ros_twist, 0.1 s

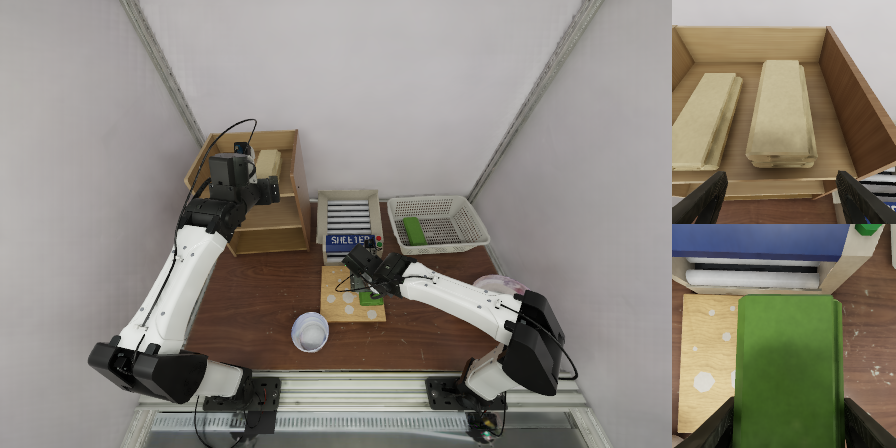R 285 -56 130, 47 -1 -88, 2 -100 2, 70. L 449 259 383, 89 5 -44, 5 -100 -1, 87. Camera -42 39 795, 64 1 -77, 0 -100 -1

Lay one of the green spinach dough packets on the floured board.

right_twist: {linear: {x: -0.002, y: 0.003, z: -0.134}, angular: {x: 0.02, y: -0.03, z: 0.00}}
right_gripper: {position: 0.063}
left_twist: {linear: {x: 0.000, y: 0.000, z: 0.000}, angular: {x: 0.00, y: 0.00, z: 0.00}}
left_gripper: {position: 0.088}
